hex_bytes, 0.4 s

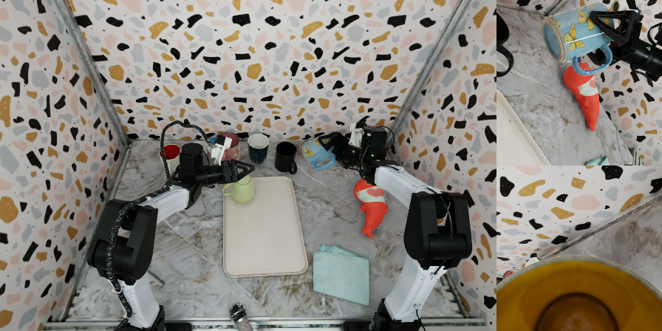R 283 686 662, -46 43 77, 67 74 -1, 87. L 4 664 540, 92 18 35, 36 -78 -52, 55. Camera 882, 1 77 64, 100 -1 0

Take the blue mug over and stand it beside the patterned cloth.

9059B48475AE7A953B83883E6E075687065AB2E5F3
